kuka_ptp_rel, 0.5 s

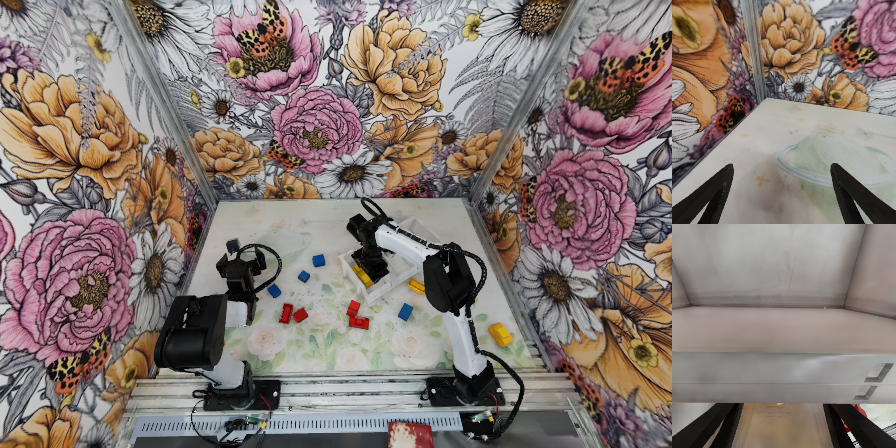R joints 34 127 105 -68 -1 91, 352 -65 47, -2 0 -100, -84 -54 1, 76. L joints 1 90 21 58 -16 -3, 390 359 125, 94 29 -19, 30 -95 0, 93. Camera -136 54 887, 65 -1 -76, -2 -100 0

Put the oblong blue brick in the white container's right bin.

R: PTP_REL {A1 0.34, A2 -6.62, A3 6.47, A4 -11.86, A5 2.18, A6 -2.43}
R: GRIP(69.8)
